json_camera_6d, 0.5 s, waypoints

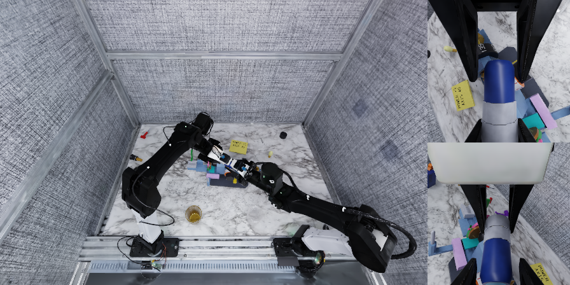R 80 98 772, -75 -37 55, 52 -84 14, 42. L 28 71 789, 59 48 65, -52 84 -15, 33. Camera 878, 0 -63 -78
{"right": {"position": [0.080, 0.098, 0.772], "rotation": [-0.411, -0.391, -0.824, 0.520, -0.843, 0.140], "gripper": 0.042}, "left": {"position": [0.028, 0.071, 0.789], "rotation": [0.612, 0.252, -0.750, -0.523, 0.840, -0.145], "gripper": 0.033}}

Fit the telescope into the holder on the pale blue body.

{"right": {"position": [0.087, 0.102, 0.769], "rotation": [-0.412, -0.389, -0.824, 0.519, -0.843, 0.138], "gripper": 0.042}, "left": {"position": [0.028, 0.071, 0.789], "rotation": [0.612, 0.252, -0.750, -0.523, 0.840, -0.145], "gripper": 0.019}}
